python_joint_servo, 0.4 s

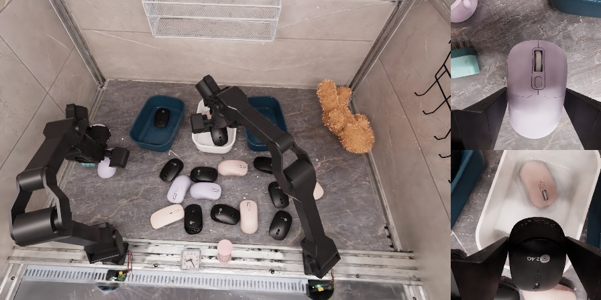R joints 40 129 123 -62 8 24, 417 16 124, 38 13 -92, 26 -97 -3, 56. L joints 17 83 60 -56 5 23, 272 376 89, 19 -3 -98, -10 -99 1, 54. Camera -111 -24 821, 52 1 -85, 4 -100 2
right.servo_j([0.705, 2.252, 2.151, -1.082, 0.145, 0.417])
right.gripper.move(0.056)
left.servo_j([0.305, 1.456, 1.044, -0.976, 0.082, 0.397])
left.gripper.move(0.054)

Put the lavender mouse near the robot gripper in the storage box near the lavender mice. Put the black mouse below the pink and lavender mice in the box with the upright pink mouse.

right.servo_j([0.679, 2.330, 2.304, -1.053, 0.187, 0.340])
right.gripper.move(0.040)
left.gripper.move(0.040)
